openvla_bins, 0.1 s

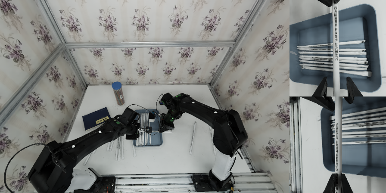R 95 202 727, -43 78 45, 2 -49 87, 7. L -35 208 732, 42 35 84, -4 93 -37, 30. Camera 789, 0 -65 -76

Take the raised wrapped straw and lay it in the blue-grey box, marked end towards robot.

128 128 128 128 128 128 15 128 128 128 128 128 128 78
